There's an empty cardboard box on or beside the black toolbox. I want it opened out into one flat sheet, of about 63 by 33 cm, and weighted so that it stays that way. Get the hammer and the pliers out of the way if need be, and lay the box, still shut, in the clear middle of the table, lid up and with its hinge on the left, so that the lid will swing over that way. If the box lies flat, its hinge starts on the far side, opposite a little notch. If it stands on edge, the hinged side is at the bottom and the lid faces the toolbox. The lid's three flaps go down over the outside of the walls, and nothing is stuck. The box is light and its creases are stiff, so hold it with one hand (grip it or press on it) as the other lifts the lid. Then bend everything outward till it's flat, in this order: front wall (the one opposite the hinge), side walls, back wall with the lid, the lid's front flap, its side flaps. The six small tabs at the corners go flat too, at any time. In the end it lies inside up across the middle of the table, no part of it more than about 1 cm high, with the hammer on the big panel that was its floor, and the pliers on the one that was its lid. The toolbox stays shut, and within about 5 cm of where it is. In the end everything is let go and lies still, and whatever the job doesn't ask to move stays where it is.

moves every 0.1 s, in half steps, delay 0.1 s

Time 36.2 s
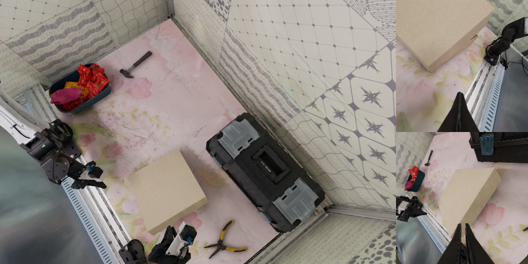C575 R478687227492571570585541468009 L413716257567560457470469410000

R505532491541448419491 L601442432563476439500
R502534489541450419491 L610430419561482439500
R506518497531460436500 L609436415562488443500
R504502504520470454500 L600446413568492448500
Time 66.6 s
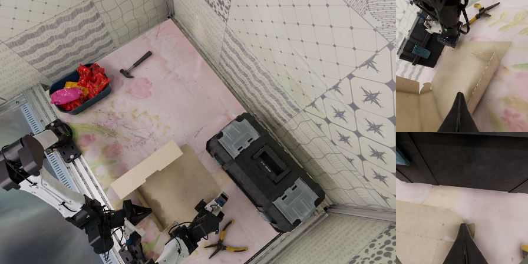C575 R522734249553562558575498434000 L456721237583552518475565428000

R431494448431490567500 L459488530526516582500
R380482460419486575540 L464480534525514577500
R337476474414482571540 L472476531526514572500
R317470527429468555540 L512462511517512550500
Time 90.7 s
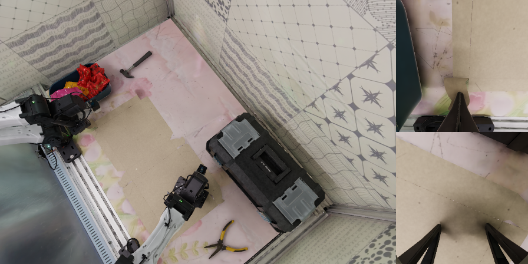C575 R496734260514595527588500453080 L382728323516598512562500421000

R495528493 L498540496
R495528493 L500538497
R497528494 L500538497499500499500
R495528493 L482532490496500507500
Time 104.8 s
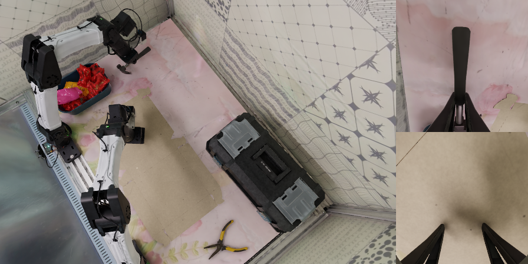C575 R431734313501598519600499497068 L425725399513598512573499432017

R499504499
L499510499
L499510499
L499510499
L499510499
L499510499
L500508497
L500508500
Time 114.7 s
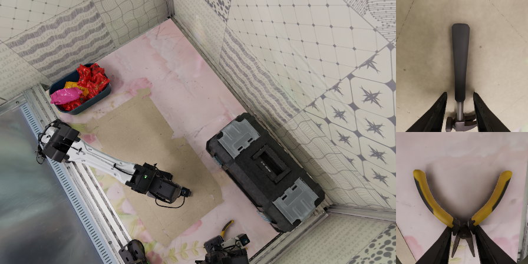C575 R522732206517598509547500412041 L468733260517598494473499404048

R502418504 L494376500498500493500
R492454503 L494402500498498493500
R483484501499500507490 L493438502
R487492502499500507490 L493460505
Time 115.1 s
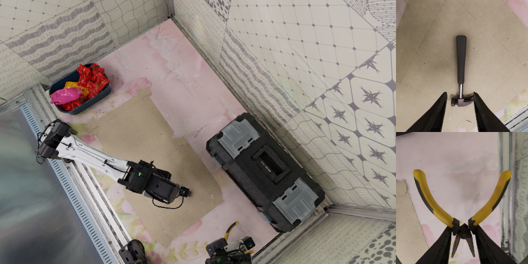C575 R524722206520598509547499412041 L468721260518598494473499404048

R494490503 L497462503
R499488504 L501460501498498493500
R503488506 L504460501497498492500
R506490505 L507464498497498492500
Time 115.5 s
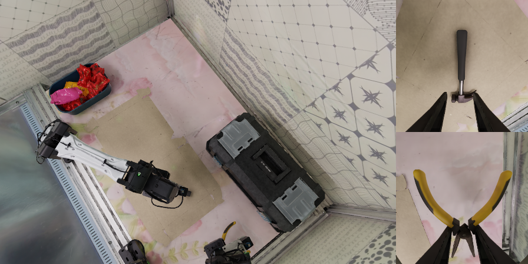C575 R522722206517598509547500412041 L467721261516599495473499404048

R506494503 L507474498498498493500
L504490498
L499504501
L497508500
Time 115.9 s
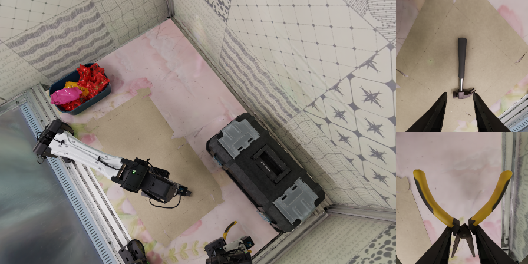C575 R523720206517598509547500412041 L468715260520598493474499403048

L497508500
L497508500
L497508500
L497508500
L497508500
L497508500
L497508500
L497508500
L497506500
L499506499
L500504500
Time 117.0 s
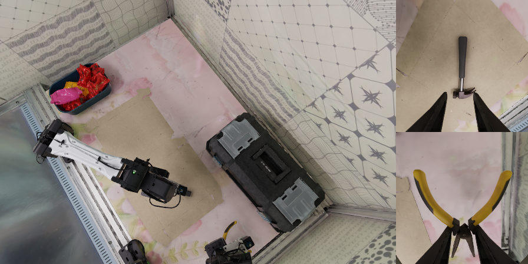C575 R523720206517598509547500412041 L468716261520598494474499403048

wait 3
R468500536500490500490 L480492546500490497500
R437500573500480500490 L458480591500478494500
R409500601500472500490 L440460629499470489500
R395504602499472501490 L458428645496462475500
R396506592496476502490 L468418649494460468500
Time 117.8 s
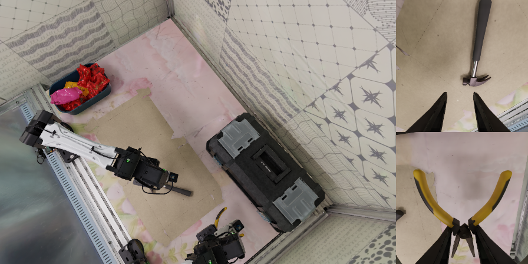C575 R514719220517598513559501419041 L456718274515599498483501401048

R398510586496478502490 L462428649497460470500
R400512585493478502490 L451444655500458476500
R401512583494480500490 L445452660500458479500
R405510584493480499490 L441456665500458482500
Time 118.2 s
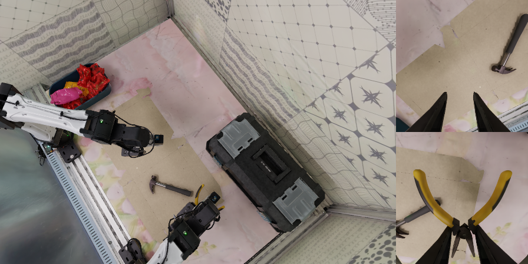C575 R500719236514598517572502431041 L448709296525597501503500400048

R410510585493480499490 L438458665502460483500
R416510591494480497490 L436464663503462484500
R418508593494480497490 L433468658504466487500
R420508595496480496490 L436472649502468489500
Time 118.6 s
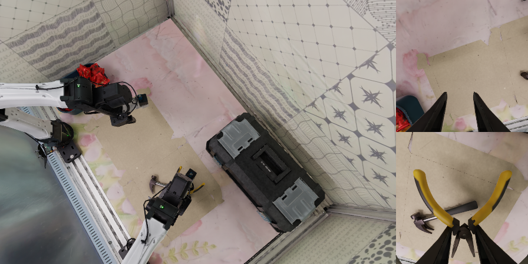C575 R480720255509598518584503446041 L435703329530595512534501406048

R420508598496480496490 L439476639504472490500
R420508595495478493490 L439478631502474491500
R418510593494478495490 L442478628504476490500
R420510592494476495490 L445474633502476489500
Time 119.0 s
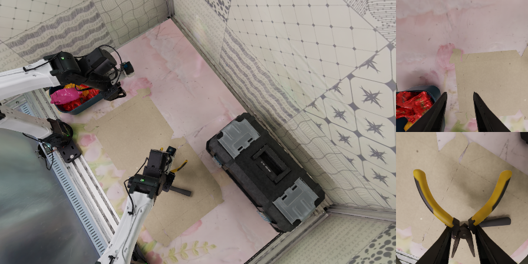C575 R465720273505598521592503461041 L422701354528594520554502416048

R420512592493476493490 L451470639504474487500
R420512589493474493490 L478472596505486488500
R418514588493472493490 L500482545502498491500
R418516585491472492490 L516486509502508491500
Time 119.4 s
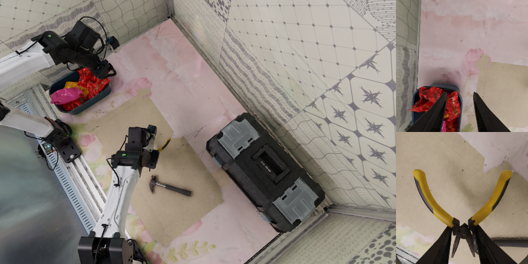C575 R450719292502597522597504476041 L411699373526593526568501427048

R418516585491470492490 L520484505502508491500
R423528576490470491490 L519484506504506493500
R428540567488470492490 L517486508504506493500
R459572533487478491490 L515486508503504494500
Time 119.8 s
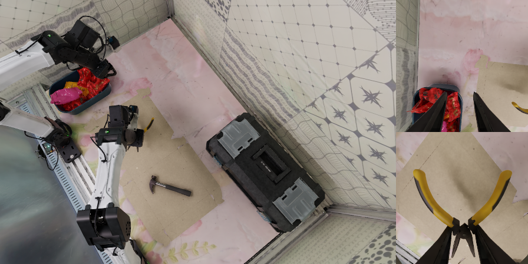C575 R434720310499597525599504490041 L412698373527593525567501426048

R485598505487486491490 L512490508503502494500
R503594481485492492490 L507496507
R508576485491496492490 L503500503
R507550495497496494490
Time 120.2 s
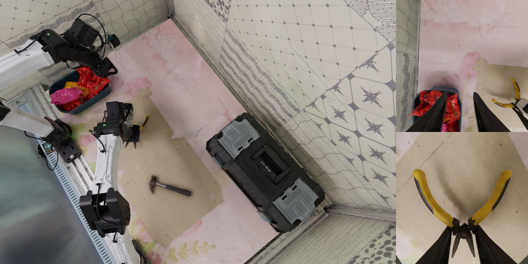C575 R430728313499598520600502496041 L414697373530592526566500425048

R508534497498496496490
R508528497497496494490
R508526494497496494490
R508526491495496493490
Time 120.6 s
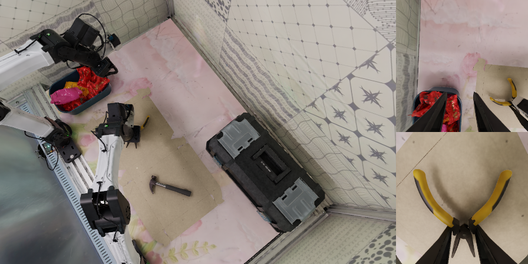C575 R430731314499598521600502497041 L414697374531592526566500425048

R508528491494498495490
R509524490494498495490
R508520491496498496490
R505512494
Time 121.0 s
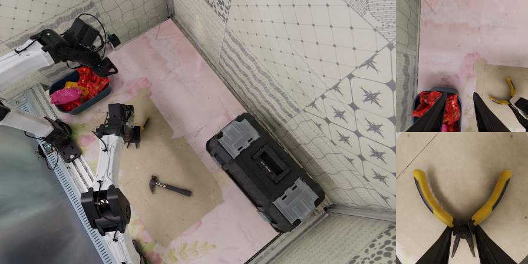C575 R430734313499598520600501498041 L414697374531592526566500425048

R504504498
hold
hold
hold
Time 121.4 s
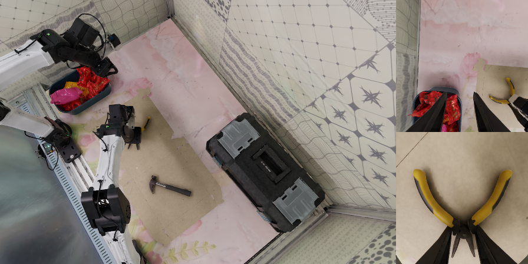C575 R430734313500598519600500499041 L414697374531592526566500425048

R499502499499502499528
R499502499499502499528
R501502499499502499522
hold
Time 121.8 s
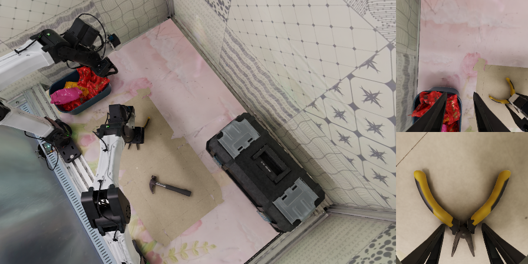C575 R431734313501598519600500499068 L414697374531592526566500425048

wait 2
R499460489
R500418482
R509382463504504501500
R520354445510506501500
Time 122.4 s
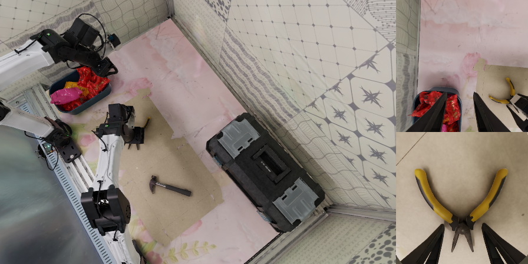C575 R431733312501598518600499499068 L414697374531592526566500425048

R535348419518512500500
R546358407524516500500
R554384401525520499500
R556402411528522499500
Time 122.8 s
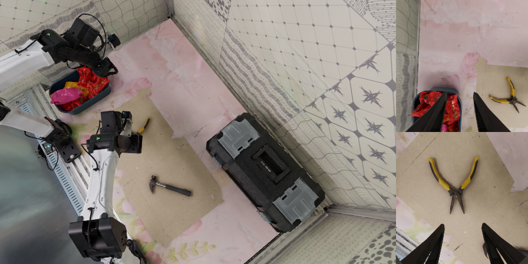C575 R435714298503598522600499495068 L414697374530592526566499425048

R555410418531522498500
R554410419534520498500
R537428450528514499500
R520450481521510500500
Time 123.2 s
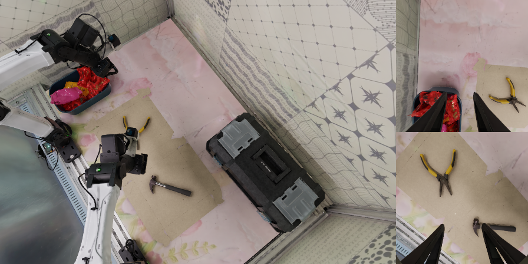C575 R443704284506595530599498486068 L414697374530592526566499425048

R506474503513504501500
R501490501507502501500
R500492500506502500500
R500492500
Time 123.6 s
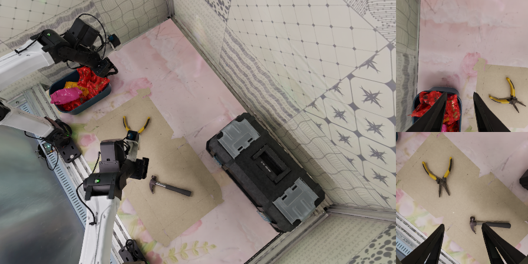C575 R446699282508593536598499482068 L414697374530592526566499425048

R500490500
R501488499
R501488499
R501488499
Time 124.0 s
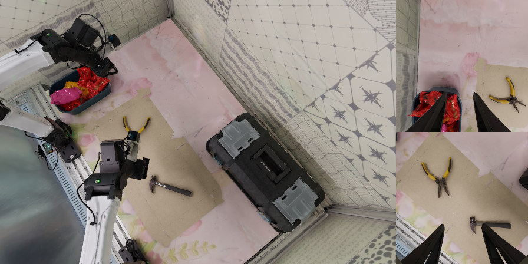C575 R446699282508593537598499481068 L414697374530592526566499425048

R500492500
hold
hold
hold
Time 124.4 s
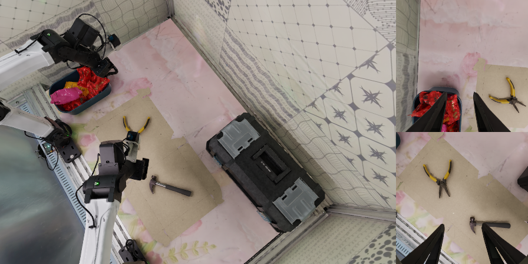C575 R446697282508592538598499481068 L414697374530592526566499425048

hold
hold
hold
hold
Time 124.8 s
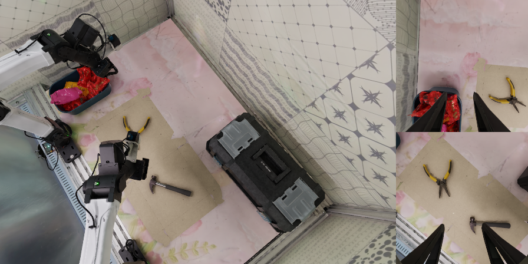C575 R446697282508592538598499481068 L414697374530592526566499425048

hold
hold
hold
hold
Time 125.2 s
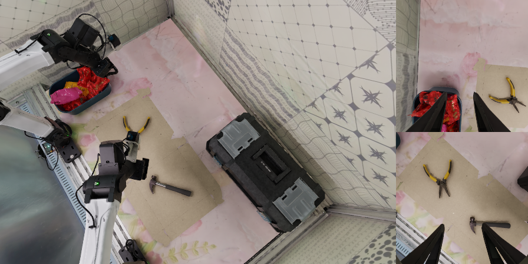C575 R446697282508592538598499481068 L414697374530592526566499425048

hold
hold
hold
hold
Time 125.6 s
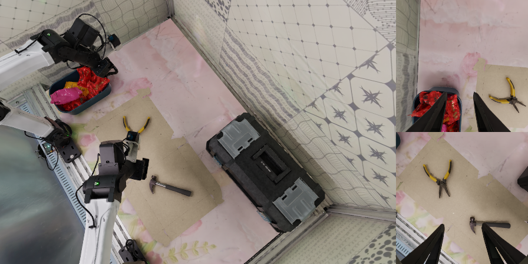C575 R446697282508592538598499481068 L414697374530592526566499425048

done
